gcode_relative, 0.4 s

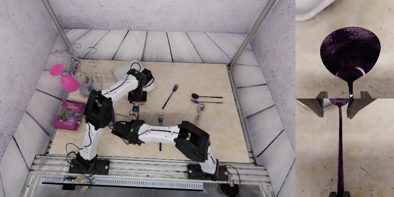R 238 72 80, 72 -2 -70, 0 -100 2, 7. L 352 79 81, -3 3 -100, 0 -100 -3, 32. Camera -114 -2 927, 51 2 -86, 5 -100 0

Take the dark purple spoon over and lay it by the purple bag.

T1 G91 G1 X0.0 Y0.0 Z0.0 A0.0 B0.0 C0.0 S0.0
T2 G91 G1 X-3.4 Y-0.4 Z-11.3 A0.0 B0.1 C-0.1 S31.8
